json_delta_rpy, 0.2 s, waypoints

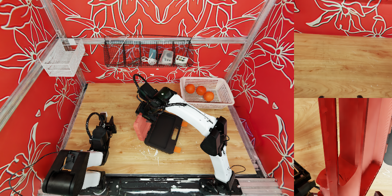R 296 89 205, 14 40 -91, -35 -84 -42, 61. L 332 288 137, 99 2 -16, 3 -100 5, 29. Camera -131 63 876, 64 0 -77, 0 -100 0

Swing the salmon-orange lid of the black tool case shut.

{"right": {"position": {"x": 7.1, "y": 12.3, "z": -16.7}, "rotation": {"roll": 1.6, "pitch": -1.3, "yaw": 0.4}, "grip": 0.65}, "left": {"grip": 0.30}}
